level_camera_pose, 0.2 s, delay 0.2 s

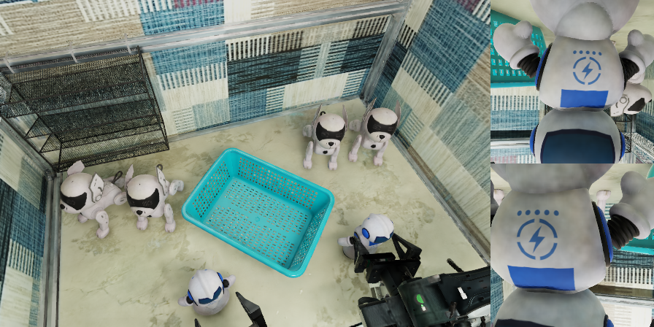R 312 686 256, -8 34 94, -100 -1 -8, 91. L -48 677 102, -46 39 79, -85 4 -52, 91. Camera 823, 0 82 57, 100 -1 0
R578671314492534594400499492091 L488669275454539579415504448091

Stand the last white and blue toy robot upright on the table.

R581670310495535593400501495092 L488669275454539579415504448092
